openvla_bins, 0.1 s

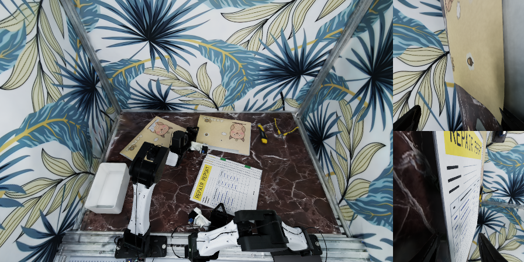R 100 336 808, 28 -45 84, 13 -85 -50, 50. L -5 24 1052, 50 -43 76, -17 81 57, 92. Camera 896, -1 -62 -79

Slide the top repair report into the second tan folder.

128 128 128 128 128 128 139 128 128 128 128 128 128 254
